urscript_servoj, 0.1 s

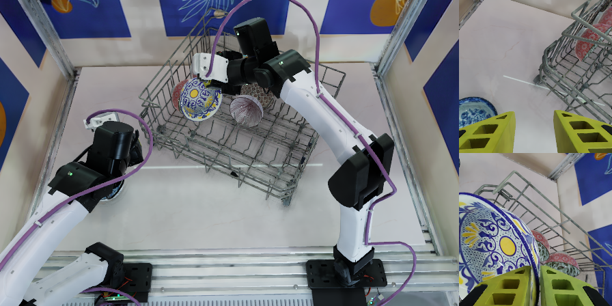R joints 35 110 117 -43 -22 -57, 409 47 326, 40 73 -55, 83 -4 55, 6. L joints -27 51 51 -42 -27 -33, 272 254 245, 79 12 -60, 26 -95 15, 28. Camera -179 -4 938, 52 0 -86, -2 -100 -1
servoj([0.6033, 1.9230, 2.0424, -0.7540, -0.3884, -0.9916]) # right
rq_move(240) # right
servoj([-0.4652, 0.8930, 0.8917, -0.7358, -0.4785, -0.5788]) # left
rq_move(178) # left

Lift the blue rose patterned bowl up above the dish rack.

servoj([0.5916, 1.9380, 1.9893, -0.6426, -0.4778, -1.0903]) # right
rq_move(255) # right
servoj([-0.2930, 0.9601, 0.9522, -0.8901, -0.3156, -0.4438]) # left
rq_move(177) # left
